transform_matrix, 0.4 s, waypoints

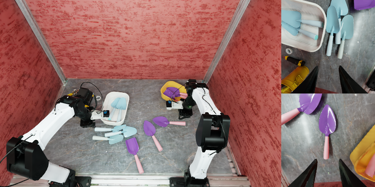R 355 -288 116, 1 19 -98, 99 -10 -1, 48. L 284 211 141, 16 -15 -98, -98 -13 -14, 48. Camera -118 -45 892, 63 0 -78, 1 -100 1
right matrix: 0.101 0.995 0.012 0.355 0.977 -0.101 0.188 -0.288 0.188 -0.007 -0.982 0.116; gripper: 0.048
left matrix: 0.105 -0.982 0.158 0.284 -0.980 -0.129 -0.153 0.211 0.171 -0.138 -0.976 0.141; gripper: 0.048

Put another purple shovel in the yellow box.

right matrix: 0.100 0.995 0.012 0.355 0.977 -0.100 0.189 -0.288 0.189 -0.007 -0.982 0.116
left matrix: -0.044 -0.990 0.134 0.279 -0.983 0.018 -0.185 0.209 0.181 -0.140 -0.974 0.118
